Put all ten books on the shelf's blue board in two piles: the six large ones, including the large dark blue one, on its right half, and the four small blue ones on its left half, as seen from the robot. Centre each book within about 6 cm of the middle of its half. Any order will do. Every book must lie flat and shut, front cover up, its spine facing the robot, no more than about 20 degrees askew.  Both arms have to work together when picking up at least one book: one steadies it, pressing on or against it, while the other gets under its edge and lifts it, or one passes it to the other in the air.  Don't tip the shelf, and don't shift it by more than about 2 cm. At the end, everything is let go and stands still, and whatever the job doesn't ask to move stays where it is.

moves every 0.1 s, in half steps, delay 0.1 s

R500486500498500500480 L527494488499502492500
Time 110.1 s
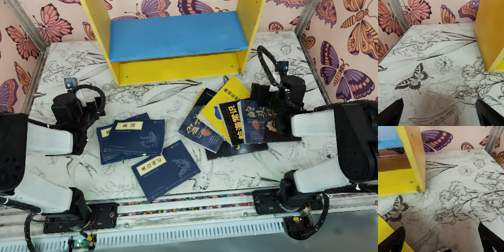C561 R566659381499540592600505499094 L408663366475539588597511523094

R498472498494500500480 L554488478499502484500
R498454500494498500489 L577480468500502476500
R498450506 L550488472498498480500
R496466504492498499490 L543500465494494479500
R494488496480498497490 L547508459490494477500
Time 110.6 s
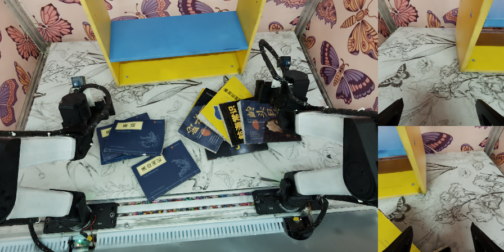C561 R566654380499542591600505499072 L420658363484539590598501517094

R492488493474496496495 L566500455490496475500
R492482497482496497500 L543500465493494481500
R490490493480494497491 L539504467491492481500
R489500489474494496491 L545502465492492479500
R487498489470494496495 L561492462494494475500
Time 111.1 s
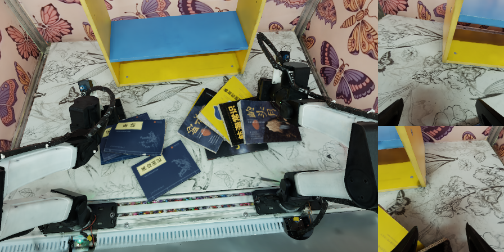C561 R565655379499555584600503499058 L432656357491544589598489515094

R486492493478494498500 L542486473497492482500
R487500489476494498490 L538484477496488480500
R487510485470492498490 L546482477496490480500
R485508487466492497494 L562476471498492476500
R487504489476492498500 L540480479499492482500
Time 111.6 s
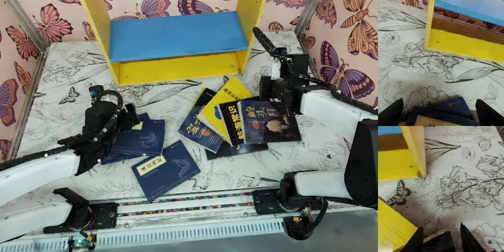C561 R565655378499567574600501500047 L446655350500548588596476513094

R485506485474492498490 L536486479499488480500
R483510481470490498491 L544486477498488478500
R481504487466490497495 L566480473500492474500
R483500489476492500500 L543482483499492480500
R485504483472492500490 L539488483499488482500
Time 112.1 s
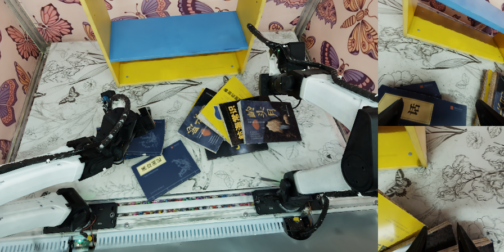C561 R563656377499579562600499503037 L462652343511548587591460511094

R484508477468492500490 L546490479498488480500
R481506481466490499495 L566486473500492476500
R483504483474492500500 L543486483501492482500
R486506477472492500490 L539486485501490482500
R486506477468492500490 L550486482499490480500
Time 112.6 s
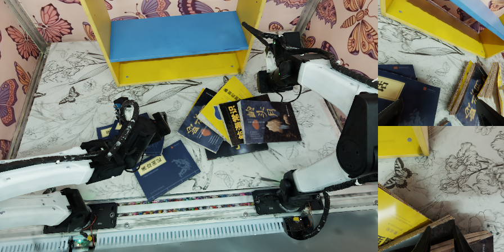C561 R562657375499587550600498505026 L472651338517549586586450511094

R482506479464490499495 L566482477500492476500
R484504479472492500500 L547484483501492482500
R484506473470492500491 L543486485501490480500
R486506469466492499491 L550486482502490478500
R484504475464490499495 L568482477502492474500
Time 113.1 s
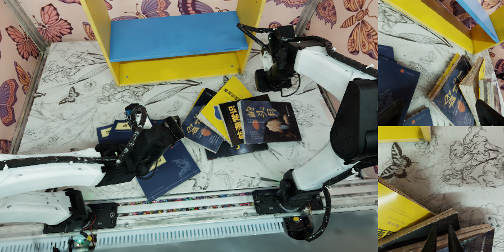C561 R561658373500593536600498508012 L484650333524548584579440512094

R486506475470492500500 L551480486502492478500
R486506469468492500490 L551478490504490476500
R486504467464492499491 L557478486504492474500
R484504469460492499500 L574480479504494472500
R486504469468492500500 L555482486504494478500
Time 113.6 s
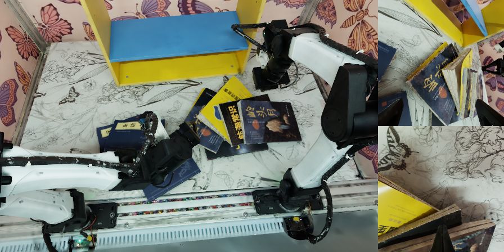C561 R560659372501598521599497511000 L497649327531546583571430512094

R489504465476494500500 L555480488504492476500
R490500467482496503500 L559482484502492474500
R492496475488496503500 L576486478502494470500
R491496481490496503500 L557488484504494476500
R491496483492496503500 L555486486504492474500
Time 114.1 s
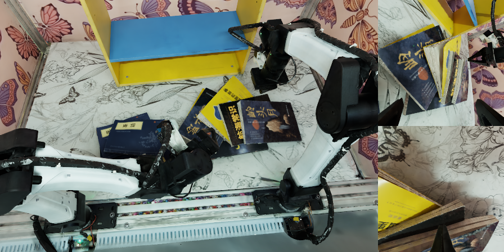C561 R559660370501599512599497512000 L512649321540542581560421512094

R493496487492496501500 L561484485504492472500
R495500492494498502500 L578486478502494468500
R496500494 L559486482502494476500
R498502496 L555486484502494474500
L561484485502494472500
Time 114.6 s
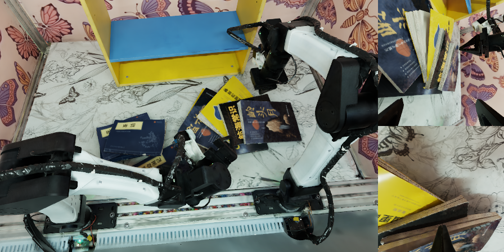C561 R558659368500600509599499514000 L523650316545538581549414513094

L578490476502496470500
L557492482502496476500
L551496488502494478500
L545500493502494478500
L549504492503494480500
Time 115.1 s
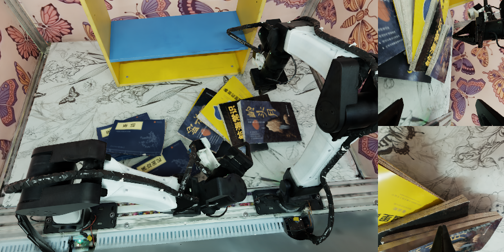C561 R558660368500600509599499514000 L535650312551532580537408513094

L537506493503494484500
L524506498503494486500
L514506505503494488500
L510510507503494492500
L508512507502494494500
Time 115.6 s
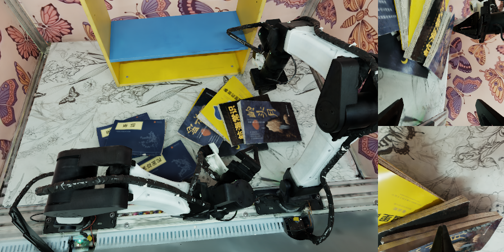C561 R558660368500600509599499514000 L541654310553528580531406513094

L508512507502494496500
L507512509502494496500
L507512509502494496500
L505510508502494496500
L504504506502496496500
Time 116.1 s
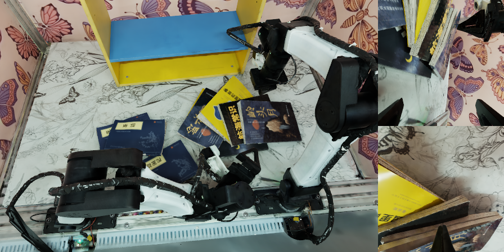C561 R558660368500600509599499514000 L543658310553528580530406513094

L504498506502496496500
L504496504502496496500
L502500504
hold
L500500504
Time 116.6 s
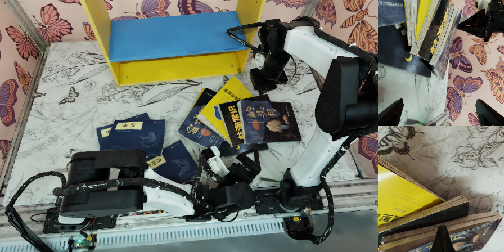C561 R558660368500600509599499514000 L543658310553527580528405513094

hold
L500496502
hold
hold
hold
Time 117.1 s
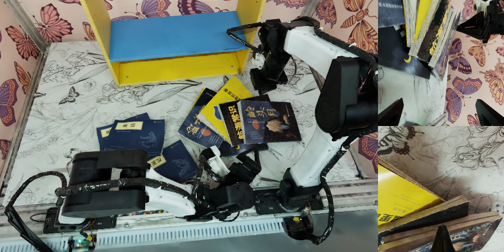C561 R558660368500600509599499514000 L543658311552526581528405513094

hold
R502524500
R502546500
R503556490
R503554482
R506534474
R506518468
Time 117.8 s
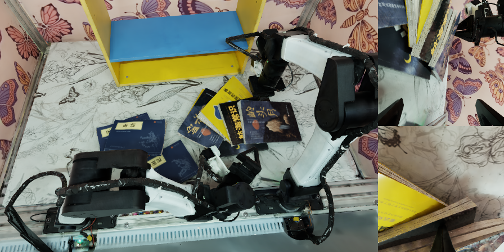C561 R558668366500600508599499514000 L543658311552526581528405513094

R507508456
R508506442
R511478457
R512446475498502500500
R529414486506506502514
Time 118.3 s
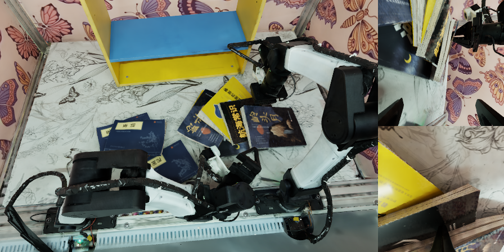C561 R560667360501600508599498514000 L543658311552526581528405513094

R547390493516510503508
R569382487522514502508
R580386482522514502500
R584392478520514501508
R584394478522512502506
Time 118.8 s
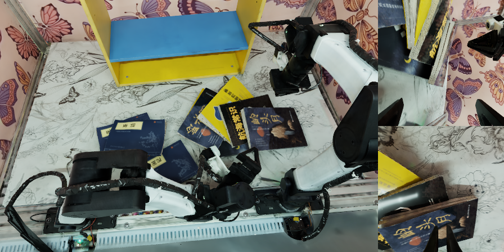C561 R571648360501598519600498504011 L543658311552526581528405513094

R582394480522512502509
R578394478524510502506
R576392480526510502509
R576394480526510502507
R545424485518504501500
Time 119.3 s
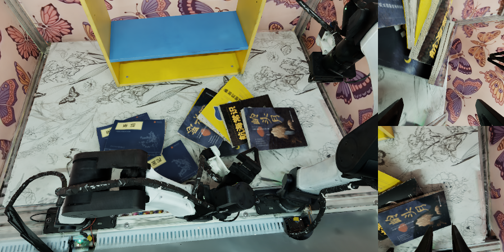C561 R590628358505594533599498490025 L543658311552526581528405513094

R517456491512498503500
R492484493506492502500
R492490495506494502500
R494488500506496500500
R496488500508498501500
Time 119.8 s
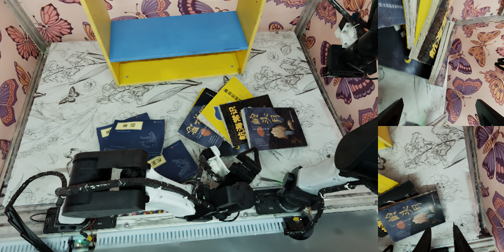C561 R594622357505593536599499488028 L543658311552526581528405513094

R498488500506498500500
R500490500506498500500
R500496502
hold
hold
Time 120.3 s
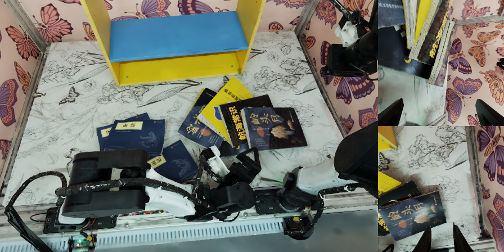C561 R593621356504592538600500490028 L543658311552526581528405513094

R504500502
hold
hold
hold
hold
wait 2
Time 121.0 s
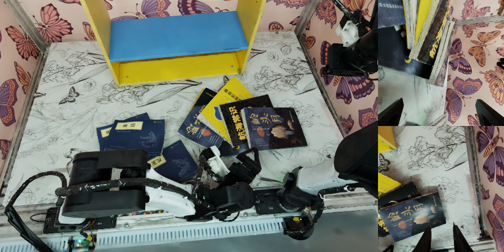C561 R593620357504592539599500490028 L543658311552526581528405513094

L513504517500502500500
L528508532500504500500
L539510545500506500500
L542504551500508498500
L543496547500508496500
L541490541500506496500
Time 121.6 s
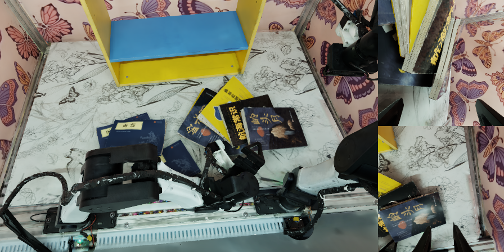C561 R593620357504592539599500490028 L548662319552528580531406513094

L532486526502504494500
L526488524502504496500
L522494524
L522494526
L518492525
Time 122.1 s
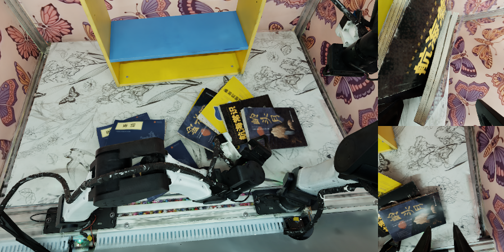C561 R593621357504592539599500490028 L553661323554527580530405512094

L513492517
L503492508500502496479
L498492504503502492479
L494490502505500490469
L490488501505500488479
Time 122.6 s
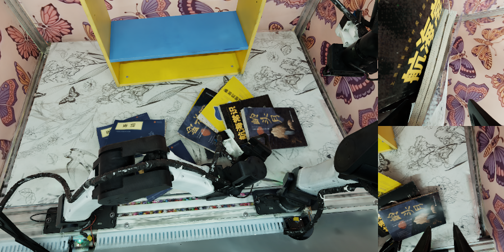C561 R593621357504592539599500490028 L554661325555526580529405512069

L488488501507500488468
L488486499507498486478
L492484501507498488460
L496482502505498488468
L496480504505498490485
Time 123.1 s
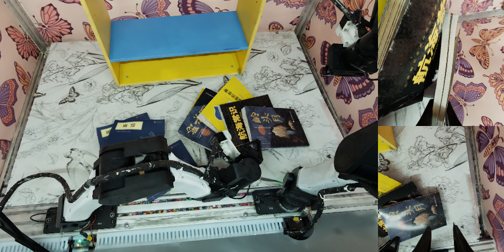C561 R593621357504592539599500490028 L553660325556522580526404509014

L492494501500498494487
L492496501500498494488
L492496501498498494488
L494496502
L496496504
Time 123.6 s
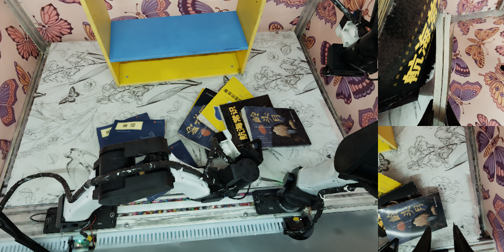C561 R593621357504592539599500490028 L553659324557520580524403507013

L496496504
L496496504
L496496504
L496498504
L496498504
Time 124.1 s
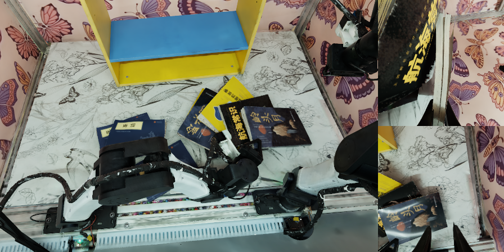C561 R593621357504592539599500490028 L553659324557520580523403507013

L496498504
L496500502
L498500502
hold
hold
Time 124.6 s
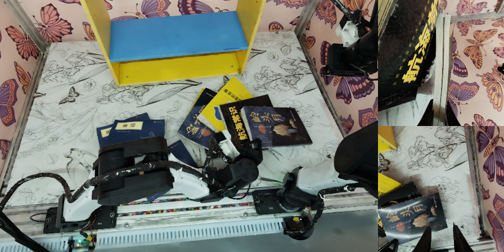C561 R593621357504592539599500490028 L553659324557519580522403508013

hold
hold
hold
L498466502500498496490
L498430502501496488490
L494402506501496482490
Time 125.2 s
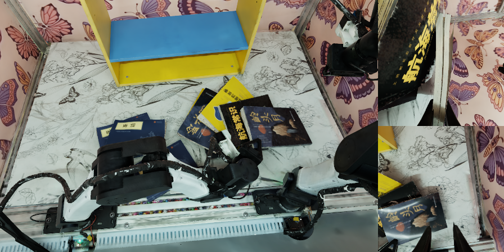C561 R593621357504592539599500490028 L552658324556522580523403510013

L493376512502496474490
L480374523506500472490
L468378532508504471490
L472404524510506477490
L474420526510510477490
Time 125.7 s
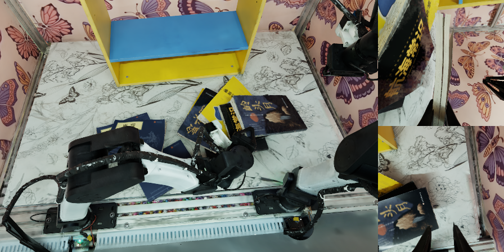C561 R593621357504592539599500490028 L543648330551521583518403513013

L476422524512516477490
L470418526514518477490
L465406536516518475490
L469396536518518471490
L474396530520520471490
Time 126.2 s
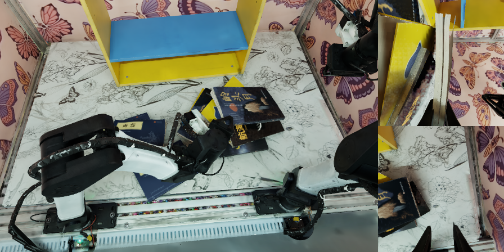C561 R593621357504592539599500490028 L527647340549524584519403517013

L474398530522520474490
L474400530522522474490
L474400532524522476490
L474398532524522474490
L476396532526522476490
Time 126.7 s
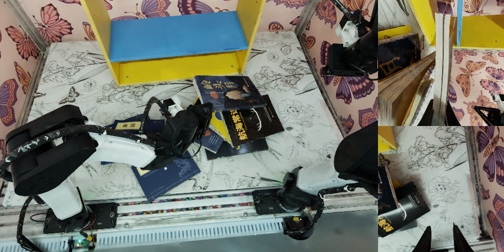C561 R593621357504592539599500490028 L514645349550524583516403518013

L480396527528524476490
L499398516530524476490
L507402509530524478490
L514402507530524478490
L510400507532522480490
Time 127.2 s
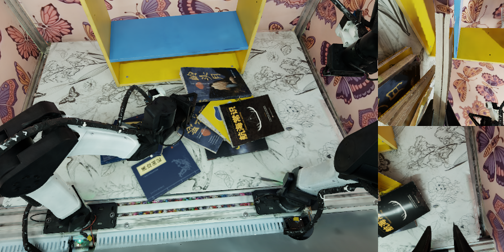C561 R593621357504592539599500490028 L504643356551524582514403520013

L509398509532520480490
L514400505532518480490
L518404503531520482490
L520408501531520482490
L518408501531518482490
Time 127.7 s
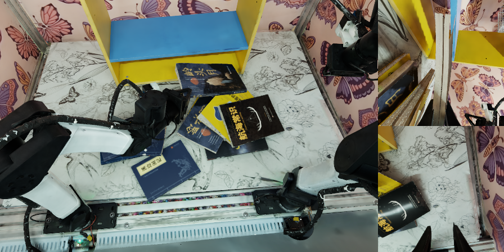C561 R593621357504592539599500490028 L499642359553523582512403520013

L518408501533518482490
L518404501533518482490
L522402500533516482490
L528400496535516483490
L531402492535516485490
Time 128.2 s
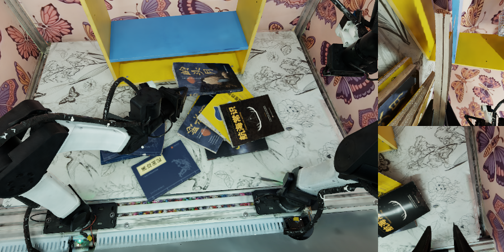C561 R593621357504592539599500490028 L497642361553523581511403520013

L531404494533516484490
L531404494533516484490
L533406492533516484490
L528410496531514484490
L524418500529510482490
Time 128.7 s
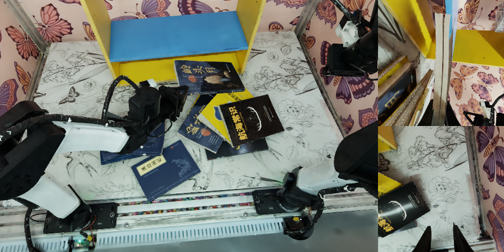C561 R593621357504592539599500490028 L498639360557520580512402516013

L516430503523506484490
L512440505519504485490
L508454505513500487490
L504468504509500491490
L500484502504498494490
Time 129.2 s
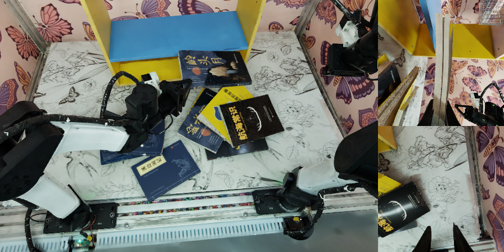C561 R593621357504592539599500490028 L500631360560509579507400506013

L500494502
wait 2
L500504500
L500504500
L498504500
L498504502
L498504502
L498504502
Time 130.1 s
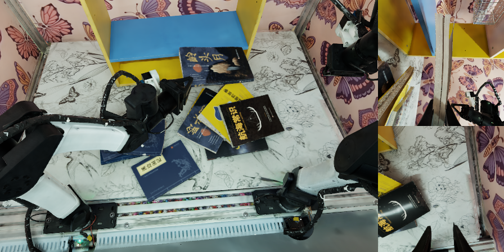C561 R593621357504592539599500490028 L501629360560507579505400504013

L498504502
L498504500
L500504500
L496504530
L492504560498502502490
L496508560
L493526570494504506490
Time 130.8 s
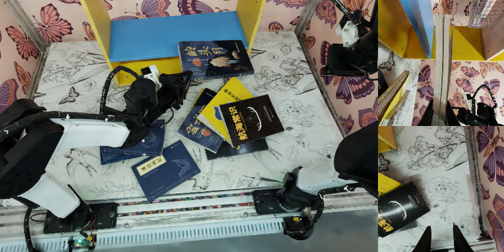C561 R593621357504592539599500490028 L499625367558503581502400502013

L499542568491508509490
L504542554489510509490
L501540562491510507490
L503536566491510507490
L506536559491510507490
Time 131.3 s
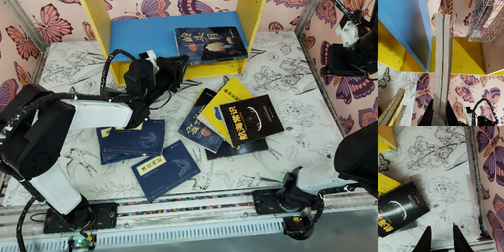C561 R593621357504592539599500490028 L498626379559504581503400503013

L507538563491508507490
L509540565491508507490
L514540559491508507490
L509542567491508507490
L509542571491506509490
